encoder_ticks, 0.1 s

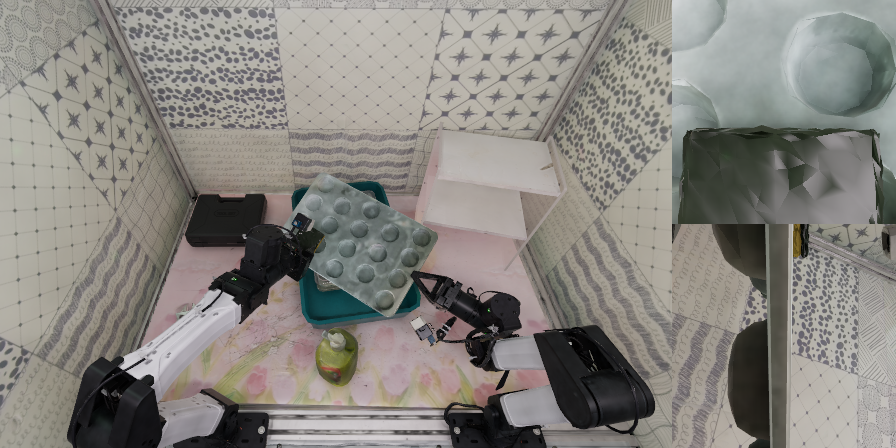R joints 9 82 10 83 -47 -106, 281 -136 206, 56 82 12, -39 13 91, 4. L joints -26 71 49 -6 0 13, 357 133 223, 79 -40 -48, -52 -84 -16, 51. Camera -119 55 884, 64 0 -77, 0 -100 0
2155,2985,2167,2991,1514,843,4,1755,2857,2607,1979,2049,2190,51

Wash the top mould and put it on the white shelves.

2155,2983,2168,3013,1509,847,0,1681,2853,2594,1974,1976,2137,47
